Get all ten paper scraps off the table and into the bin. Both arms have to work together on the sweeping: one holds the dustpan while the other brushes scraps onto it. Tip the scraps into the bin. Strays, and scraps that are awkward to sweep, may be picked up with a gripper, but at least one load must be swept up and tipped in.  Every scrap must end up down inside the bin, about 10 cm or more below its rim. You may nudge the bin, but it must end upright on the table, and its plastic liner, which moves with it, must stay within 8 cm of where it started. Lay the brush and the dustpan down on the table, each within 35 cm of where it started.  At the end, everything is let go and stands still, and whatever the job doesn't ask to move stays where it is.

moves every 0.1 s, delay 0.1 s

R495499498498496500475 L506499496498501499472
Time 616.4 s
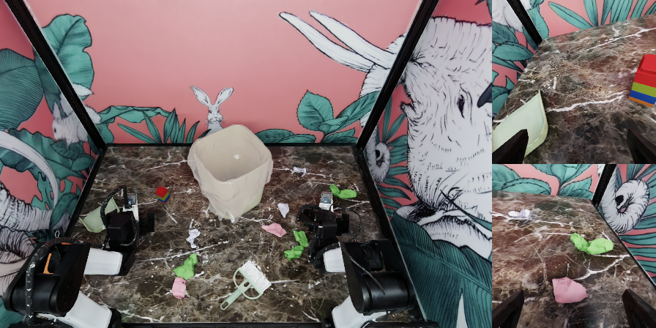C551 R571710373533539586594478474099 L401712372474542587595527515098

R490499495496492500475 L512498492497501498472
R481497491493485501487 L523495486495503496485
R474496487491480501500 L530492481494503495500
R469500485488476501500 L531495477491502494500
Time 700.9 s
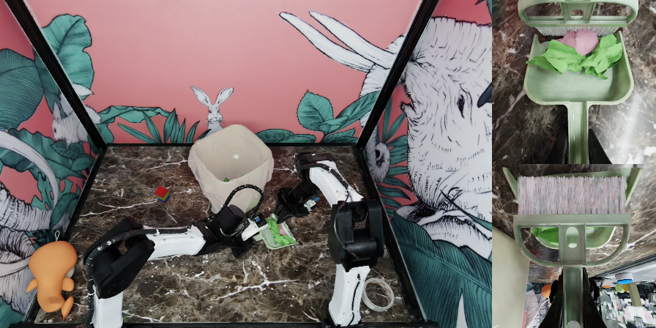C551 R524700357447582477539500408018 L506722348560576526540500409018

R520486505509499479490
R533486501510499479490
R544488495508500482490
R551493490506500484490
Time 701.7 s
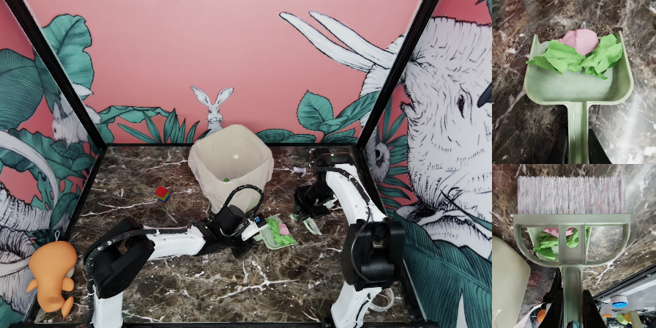C551 R543693352468594491538505408017 L506722348560575526540500408018

R537501483503495491490 L498488500502499494490
R538501479504495491490 L497483500503499492490
R544501473505496490490 L496479501504499490490
R536500483504496491490 L498477502504499491490
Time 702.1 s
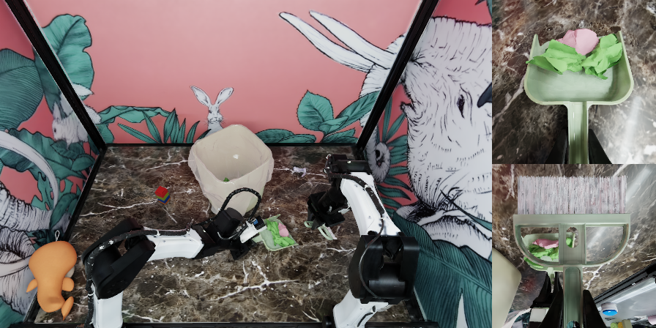C551 R553692346472596495540507408017 L505723346563573527540499408018

R531501480505496490490 L500472505505499489490
R529504474505495489490 L502468506506499488490
R533505465506496488490 L502464506507499486490
R528501477506497490490 L504464509507499487490
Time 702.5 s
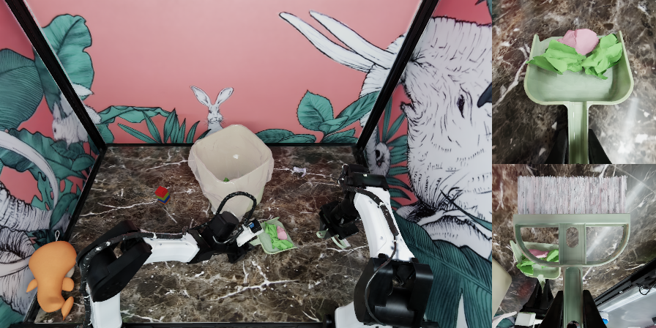C551 R559691338477597499542509410017 L504723344565572526539498408018

R521504477506496488490 L506459509508499487490
R515508472506496487490 L507456508507500487490
R514510462507497485490 L506453505507500487490
R514505475506498487490 L506458505507500489490
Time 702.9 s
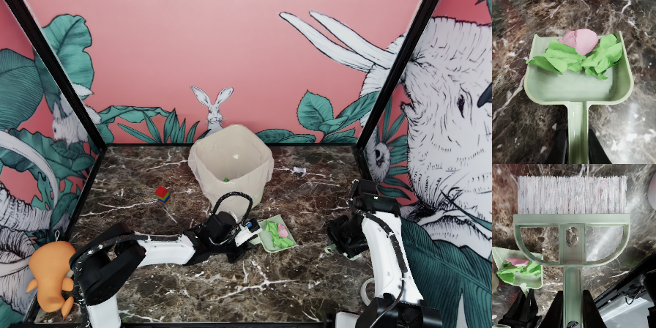C551 R562692327484599507544513411017 L505718344569567527539498408018

R507509480506498485490 L506458503506500490490
R500516479504498483490 L507457501505500491490
R495521473504499482490 L507455498505501492490
R492521481506503480490 L507451496504501492490
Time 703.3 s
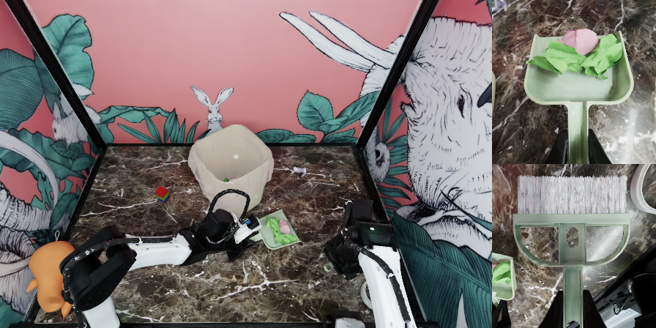C551 R559695315495599514553514416017 L506711343572563529538498408018

R490525491505507478490 L508449497504501493490
R489528499505509477490 L508449499504501493490
R489529510507513478490 L508447501504501492490
R488527518510515478490 L507447501504501492490
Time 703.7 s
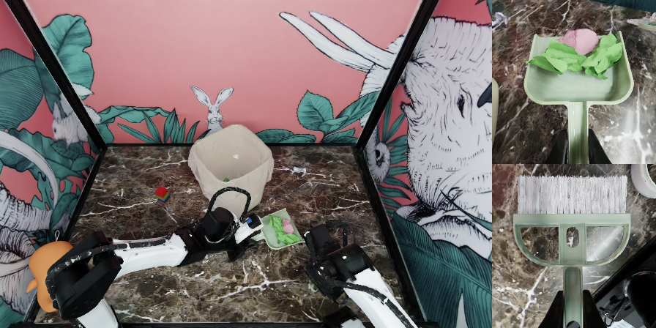C551 R550704308511598515560505420017 L507703341574561528536498407018

R484528523511514479490 L506447500504500493490
R491519521511512484490 L505454501504500493490
R490521521512510487490 L505451501504500493490
R489523520513508489490 L503448503504500493490
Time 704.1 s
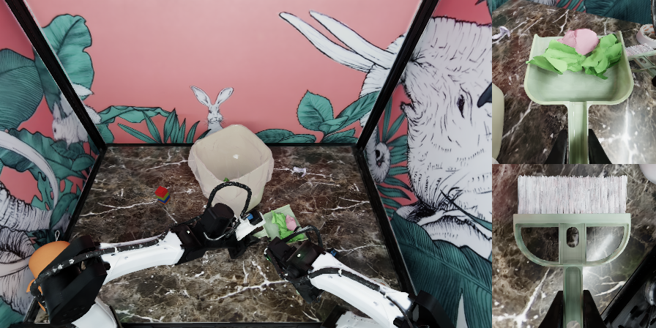C551 R545713310527595514555497417017 L508697340575560527535498406018

R490524517510505488490 L503448503505500493490
R496524515508504491490 L503441503505500492490
R501522514509503494490 L502438502505500492490
R504518513508502495490 L500434504505500492490
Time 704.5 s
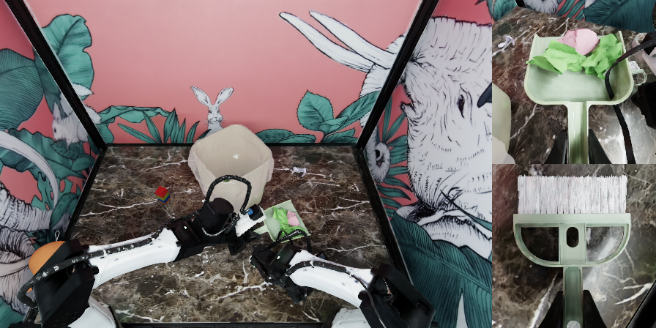C551 R540720312533593516551496414017 L508689340576559527535498406018

R506515511506501494490 L499431504505500491490
R506508511506500494490 L496432506504500491490
R507504510506499494490 L493434508504500492490
R508502508504499494529 L490436510504500492490
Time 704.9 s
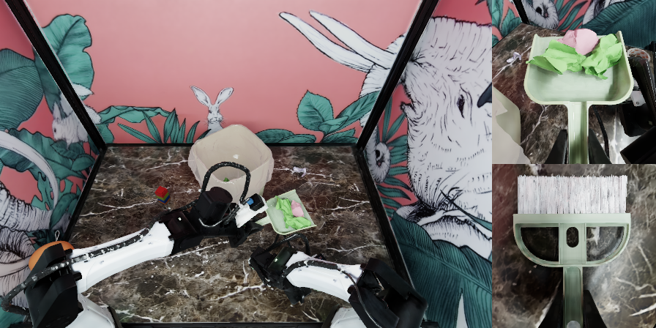C551 R540724314533593518549499413017 L510676340579556527534499406018

R508502506503499494529 L487437513504499492490
R508501505503499494520 L484437515504499492490
R509501505503499493500 L483437515505499492490
R509501505502499494500 L482439517506499492490
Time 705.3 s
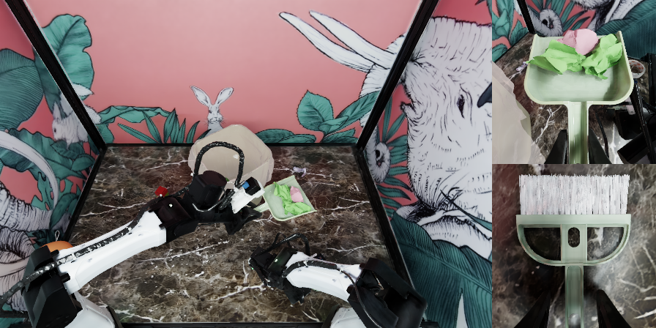C551 R540725314534592519549500413045 L507662346580553529536497407018

R506500504502500495500 L480442518506499493490
R503486502502500497500 L479445520506500493490
R500474500 L478448522506500493490
R507462503501496500500 L479456522505500494490
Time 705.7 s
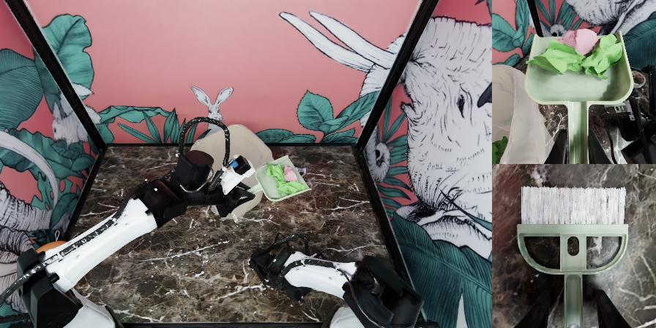C551 R541724315538590521550499413045 L502651352582549531538497407018

R513455506502493501500 L481465522504500495490
R519461505501491499500 L485473517504501496490
R529474508501486497529 L484474518504501496490
R536485513501481497529 L483471519505501495490
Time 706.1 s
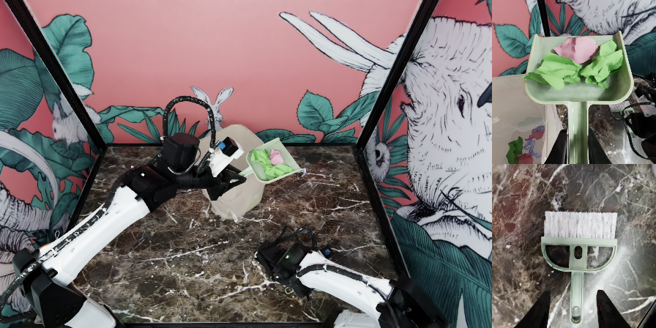C551 R544713317533590527554505416052 L497645359582546533539496408018

R533492513501482498515 L485470518506500495490
R530495518502477498500 L483470520506500495490
R526497526502473498500 L481471521506500495490
R519498524502476499500 L483473518506500495490
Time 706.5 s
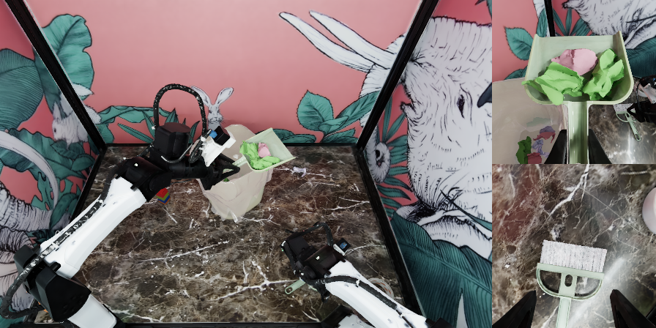C551 R557711320532589532564505423074 L493641365583544535541495409018

R514497530504472501500 L483475517506500496490
R510497537505468503500 L485475515506501496490
R507497533505474504500 L489475512506501496490
R503495541507470504500 L489477510506501496490
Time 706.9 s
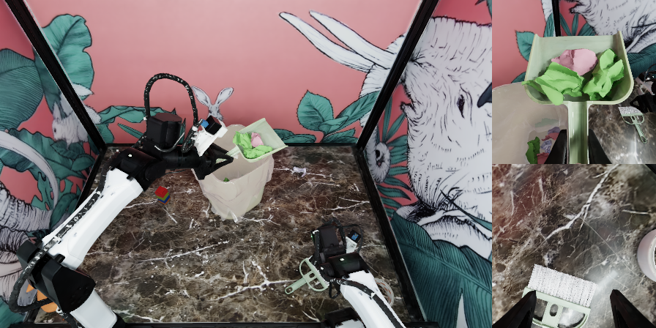C551 R568711325529589536574503433074 L488639372583542536542495409018

R500494549509466504500 L490479507505501497490
R500493543509473504500 L492479504505501497490
R498492548511472503500 L493480503498497494490
R496488556513470503500 L495481501490494490490
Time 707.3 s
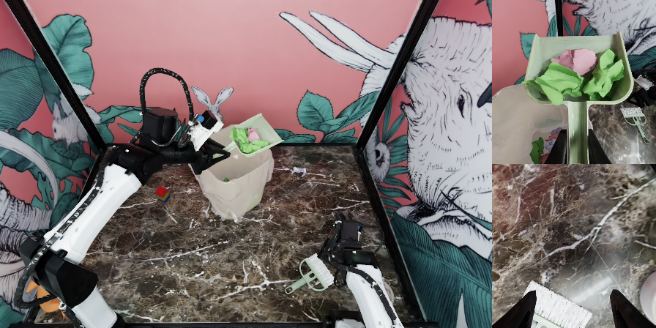C551 R572715333518591538588503453074 L487638374583542536542494410018

R498483552514475503500 L495481501490494490490
R498479559516475503500 L495481501479489485490
R497475566518473503500 L495481501468484481490
R498477561517477503500 L495482502469484482490
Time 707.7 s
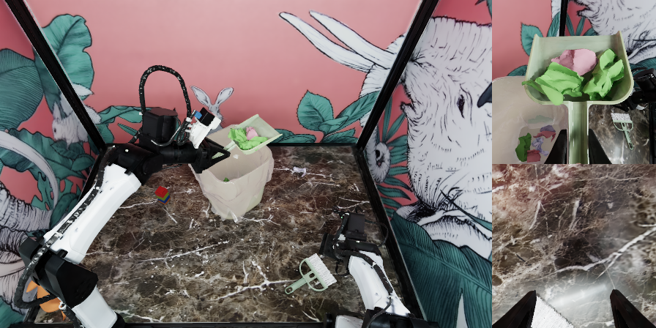C551 R573717342508591541596505471074 L487638374584542535549471418018

R496478562517476502500 L495482502466482480490
R493477563517475502500 L495481502463481479490
R494477561516477502500 L495481502466482480490
R493477563517477502500 L495481502464481479490
